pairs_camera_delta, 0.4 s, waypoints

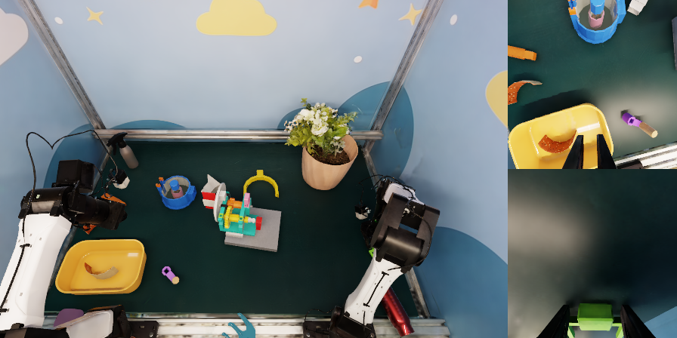R 419 255 932, 8 80 60, 94 -25 21, 51. L -372 130 754, 11 26 96, 96 21 -16, 14. Camera 898, 0 -63 -77

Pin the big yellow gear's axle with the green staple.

R: position x=+0 y=+1 z=+0 rotation rx=-0.1 ry=+0.1 rz=-0.2 grip=-5 | L: position x=+0 y=+0 z=+0 rotation rx=+0.0 ry=+0.1 rz=+0.1 grip=+1
